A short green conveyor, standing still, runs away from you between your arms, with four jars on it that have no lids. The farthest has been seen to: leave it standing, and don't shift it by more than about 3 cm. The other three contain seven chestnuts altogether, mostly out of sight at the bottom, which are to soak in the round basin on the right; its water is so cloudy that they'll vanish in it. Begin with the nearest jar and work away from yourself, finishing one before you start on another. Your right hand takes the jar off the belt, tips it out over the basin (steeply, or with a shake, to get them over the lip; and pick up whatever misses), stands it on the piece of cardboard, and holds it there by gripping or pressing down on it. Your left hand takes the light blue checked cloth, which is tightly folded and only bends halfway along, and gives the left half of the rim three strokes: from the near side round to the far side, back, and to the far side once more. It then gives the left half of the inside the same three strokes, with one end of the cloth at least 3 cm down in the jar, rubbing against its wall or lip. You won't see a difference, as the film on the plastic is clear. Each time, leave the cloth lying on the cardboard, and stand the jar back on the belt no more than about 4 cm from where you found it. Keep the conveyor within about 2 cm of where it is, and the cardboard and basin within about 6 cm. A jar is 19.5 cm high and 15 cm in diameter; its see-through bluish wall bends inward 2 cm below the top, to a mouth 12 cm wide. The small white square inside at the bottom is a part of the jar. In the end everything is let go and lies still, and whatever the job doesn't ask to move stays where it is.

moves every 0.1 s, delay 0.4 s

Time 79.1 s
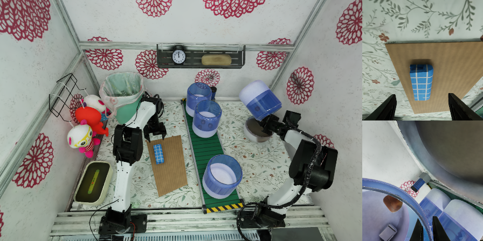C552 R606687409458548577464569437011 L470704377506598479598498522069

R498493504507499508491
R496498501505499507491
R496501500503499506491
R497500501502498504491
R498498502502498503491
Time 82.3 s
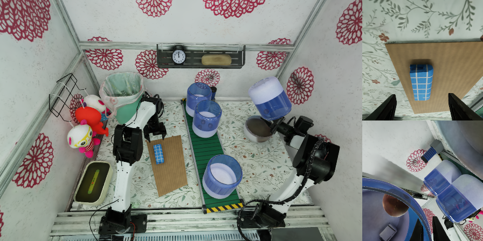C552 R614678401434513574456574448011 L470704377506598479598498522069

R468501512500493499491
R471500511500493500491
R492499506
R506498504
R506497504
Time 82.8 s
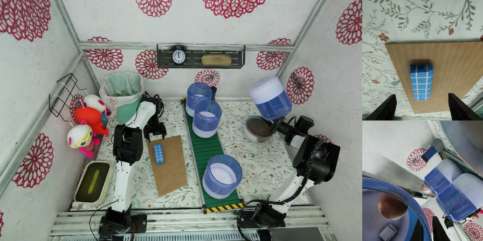C552 R610678402431513571459574447010 L470704377506598479598498522069

R505497504
R503498503
R502500502
R501502501
R501502501
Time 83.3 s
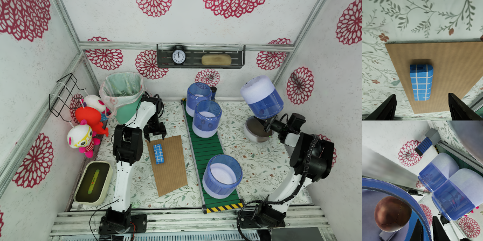C552 R607677403429512569460574446010 L470704377506598479598498522069

R501502501
hold
hold
hold
hold
hold
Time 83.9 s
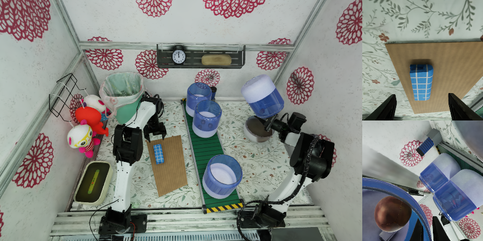C552 R607677404429512570460574446010 L470704377506598479598498522069

hold
hold
hold
R514494484500504499491
R528489469500507499491
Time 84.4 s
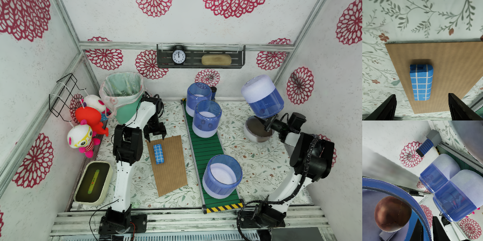C552 R607678404430513570459574446010 L470704377506598479598498522069

R507495483500502499491
R475498505502493498491
R482493497504495498491
R510486478503502498491
R504494489503500498491
R479500510503494498491
R460501518504489498491
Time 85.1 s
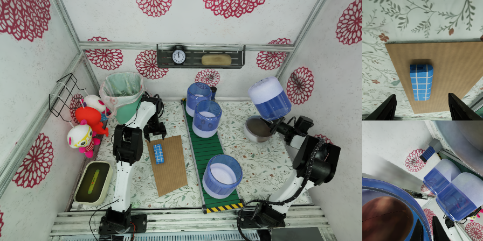C552 R609677402431514571458572445010 L470704377506598479598498522069

R463502514504489498491
R486500503503496499491
R501496499503500499491
R502495499503500499491
R500496499503499499491
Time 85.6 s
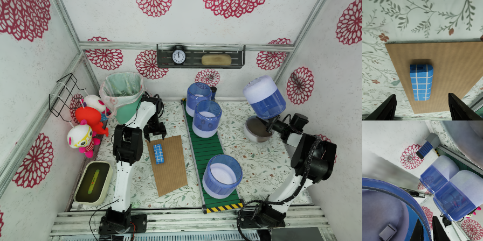C552 R605679403428514568460572443010 L470704377506598479598498522069

R499497499
R498497499
R498498499
R498499498
R498500498
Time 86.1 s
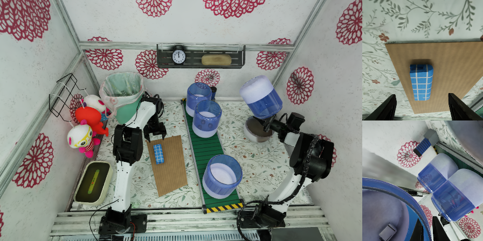C552 R606678403429514569461573445010 L470704377506598479598498522069

R498500498
R499500498
hold
hold
hold
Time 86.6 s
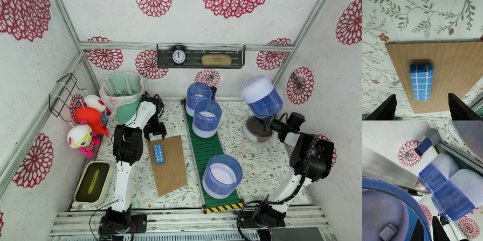C552 R606678403429513569461574445010 L470704377506598479598498522069

hold
R495503496501499495491
R490505492503497491491
R477502484506494484491
R467496477510491477491
R454489470514488471491
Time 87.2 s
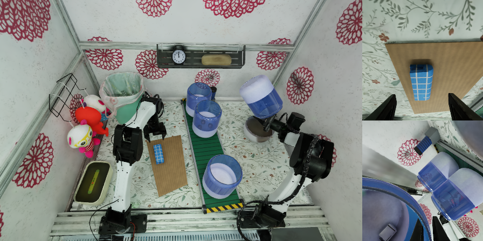C552 R605678403428514568463575446010 L470704377506598479598498522069

R446486467516485467491
R446490465515485465491
R449494466513485464491
R453499467511487464491
R456501468510487464491
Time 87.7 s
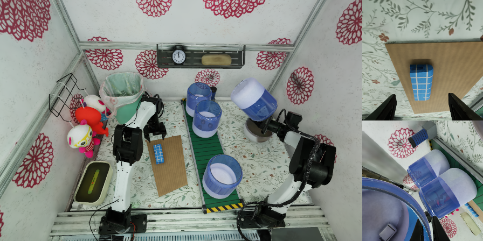C552 R592672395425524561495591458010 L470704377506598479598498522069

R458499471511488463491
R460496473512488463491
R463495476513488462491
R465495478513489462491
R467497479513490462491
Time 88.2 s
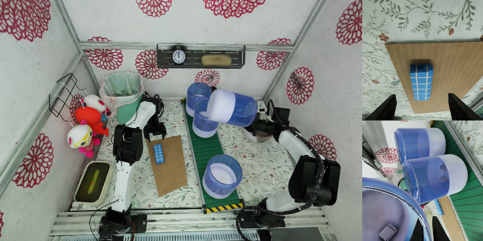C552 R573669384427542553537590479010 L470704377506598479598498522069

R469498480513491462491
R471498481513491462491
R472496482514492461491
R473495483515492462491
R474496484516493462491
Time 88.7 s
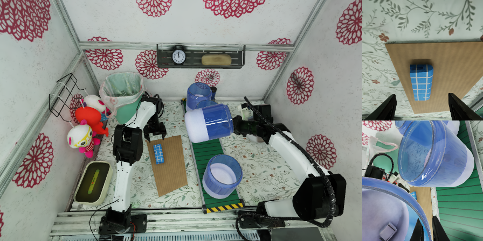C552 R554666375439562549574566509010 L470704377506598479598498522069

R475500486516493462491
R475503488516494461491
R475504489516494461491
R475501489517494461491
R474498489518493463491
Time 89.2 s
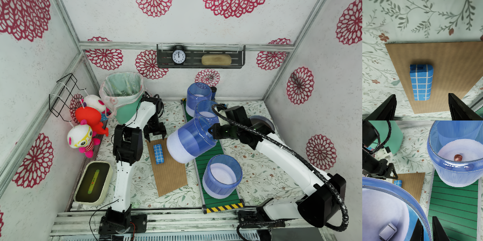C552 R535663365457573553589525538010 L470704377506598479598498522069

R472496488519493464491
R473499489518494469491
R474503491517495473491
R484509495513498480491
R491511498510500485491
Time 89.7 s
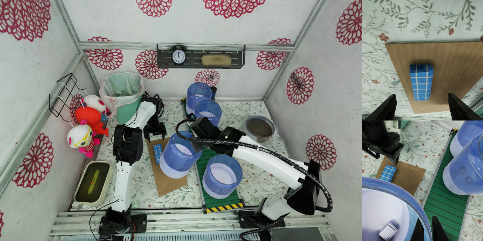C552 R515665356478575562578475558010 L470704377506598479598498522069

R501510501507502490491
R505507502506504493491
R507504503505504495491
R507504503505504496491
R507504502504504496491
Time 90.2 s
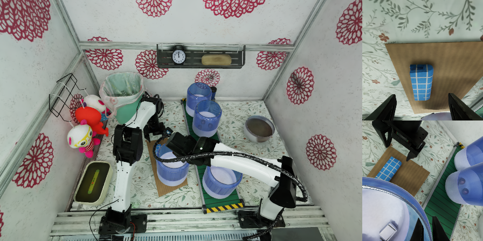C552 R506669352485573567566457562010 L470704377506598479598498522069

R507503502504504496491
R506501502504504496491
R506501502504504496491
R506501502504504496491
R506502502503504497491
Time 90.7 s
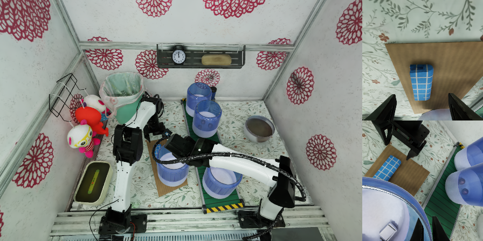C552 R506670352486573567566457561010 L470704377506598479598498522069

R505503502502503497491
R504503501
R503503500
R502502499
hold
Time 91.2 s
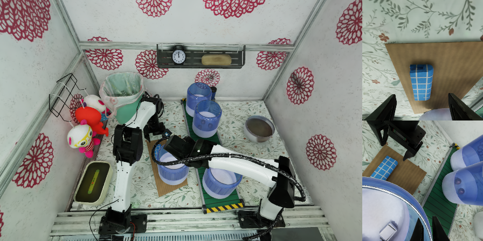C552 R506670352489570570567453558010 L470704377506598479598498522069

hold
hold
hold
hold
R499502500499500501491 L501506500499501499500
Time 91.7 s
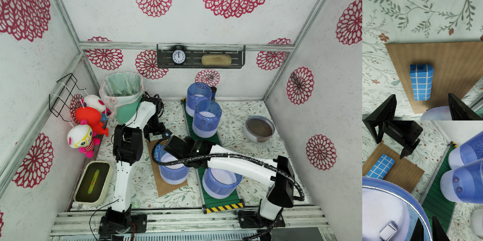C552 R507670352491570571566451557010 L470704377506598479598498522069

R497503500500500502491 L502512500498502499500
R497508500 L504525498496503498500
R496512501500500503491 L504537497495504498500
R495512501500500504491 L504544493494503498500
R494510502501500504491 L504542492495502499500
R493509502501499504491 L504531492496501499500
R493508502501499504491 L504521494498501499500
R494506501500499504491 L504513496
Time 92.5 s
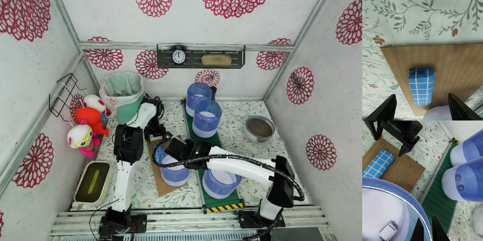C552 R509675352493571570566451557010 L470711375506597475598499520069

R496507500 L504509496498501499500
R496507500 L504506497
R496506500 L504505497
R495507500 L504505497
R495507500 L504505497
